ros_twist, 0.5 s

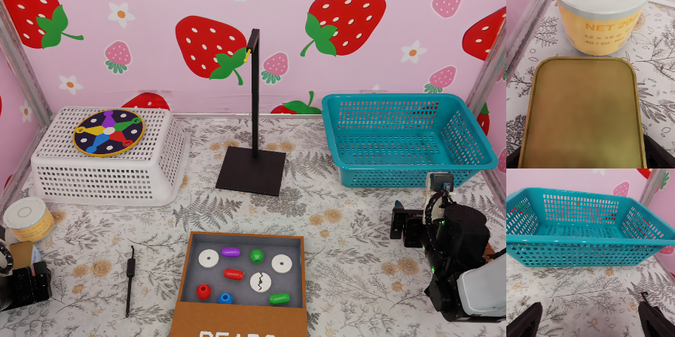R 366 -330 93, 94 -13 -31, -10 -99 11, 95. L 246 448 14, 63 16 -76, 26 -96 1, 94. Camera -119 0 714, 69 1 -73, 1 -100 0

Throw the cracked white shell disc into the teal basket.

right_twist: {linear: {x: 0.000, y: 0.000, z: 0.000}, angular: {x: 0.00, y: 0.00, z: 0.00}}
right_gripper: {position: 0.095}
left_twist: {linear: {x: -0.009, y: -0.006, z: 0.099}, angular: {x: 0.02, y: -0.01, z: 0.00}}
left_gripper: {position: 0.095}
